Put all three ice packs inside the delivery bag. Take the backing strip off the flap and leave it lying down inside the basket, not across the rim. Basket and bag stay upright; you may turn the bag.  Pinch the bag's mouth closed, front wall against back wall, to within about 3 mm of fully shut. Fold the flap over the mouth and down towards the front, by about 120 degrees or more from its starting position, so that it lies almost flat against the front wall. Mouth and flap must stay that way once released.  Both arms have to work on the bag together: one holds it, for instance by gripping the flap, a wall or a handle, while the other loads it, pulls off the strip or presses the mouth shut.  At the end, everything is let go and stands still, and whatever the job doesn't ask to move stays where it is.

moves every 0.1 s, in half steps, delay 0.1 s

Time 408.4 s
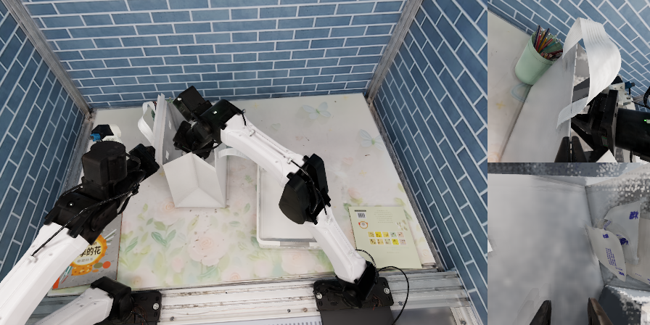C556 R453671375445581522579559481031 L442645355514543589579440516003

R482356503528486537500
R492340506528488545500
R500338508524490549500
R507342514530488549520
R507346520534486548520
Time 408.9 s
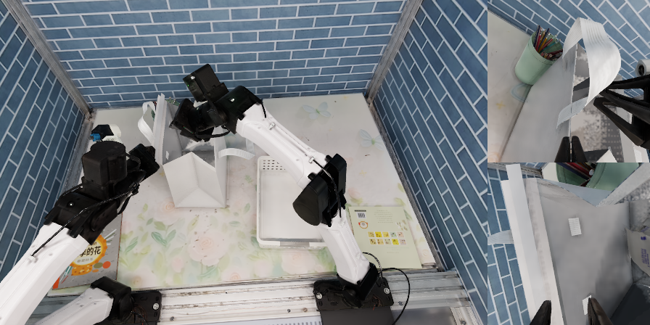C556 R454647377428563529564577492035 L442645355514543589579440516003

R514386537536488538512
R522418551537490530500
R527446559537492524500
R518460545533494518500
R516460545535494520500
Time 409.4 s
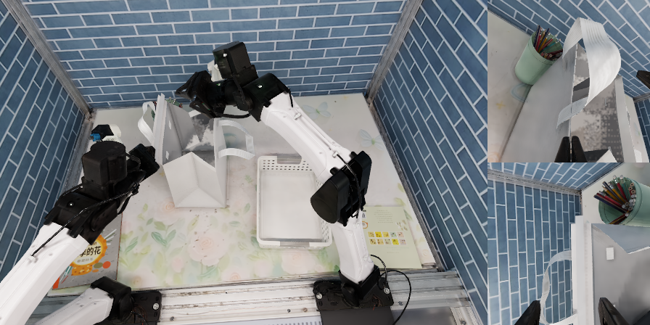C556 R462632388418544536548587504050 L442645355514543589579440516003

R518452547537494522500
R525446555541494526500
R518446541535494522500
R520458541533494524500
R518466541529490525500
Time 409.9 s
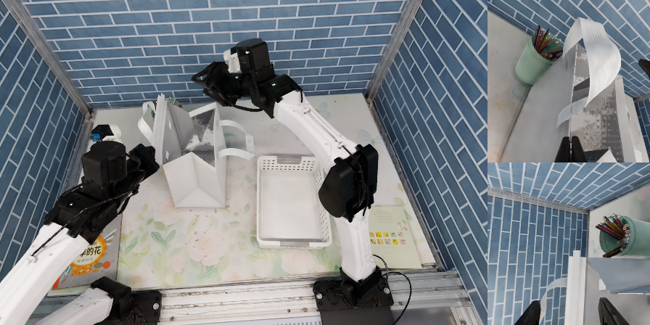C556 R470631401415532542540591513050 L442645355514543589579440516003

R526482549527488527500
R514480535523490523500
R508508536513484527500
R496540534501476530500
R487552525497476524500
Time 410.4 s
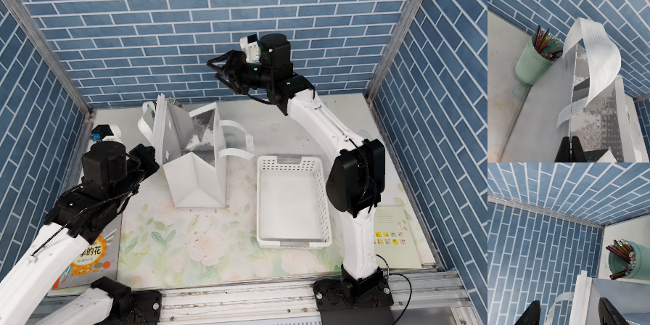C556 R478627410411515542526594523050 L442645355514543589579440516003

R479574517487470521500
R478576507481468523500
R472568495477462525500
R471570489475464521500
R473562487479468517500
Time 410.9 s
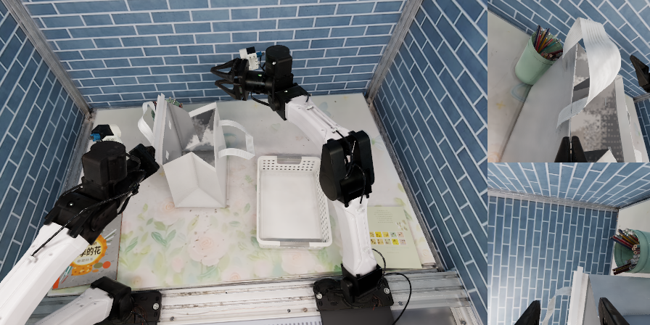C556 R478639414404506527510599513050 L442645355514543589579440516003

R471548487485474511500
R472536489492480510500
R474530491496484506500
R474524495500488506500
R474522497500490504500
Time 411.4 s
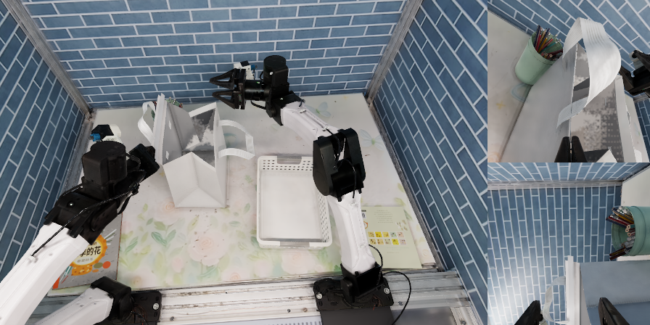C556 R475647413401503515503600500050 L442645355514543589579440516003

R474524497500490504500
R474528497500490504500
R474530497500492504500
R474528497502494502500
R476520495504494502500
